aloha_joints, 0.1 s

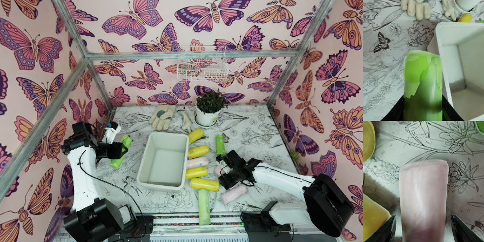R joints 36 77 35 -34 1 3, 195 -163 24, 20 14 -97, 56 -83 0, 71. L joints 27 73 73 -74 31 35, 263 340 222, 45 -37 -81, -29 -92 26, 42. Camera -118 72 883, 63 0 -77, -1 -100 -1
[0.466, 1.279, 1.282, -1.284, 0.547, 0.610, 0.46, 0.635, 1.341, 0.611, -0.595, 0.020, 0.045, 0.78]

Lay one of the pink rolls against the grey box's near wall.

[0.466, 1.279, 1.283, -1.283, 0.547, 0.610, 0.22, 0.635, 1.341, 0.611, -0.595, 0.020, 0.045, 0.72]
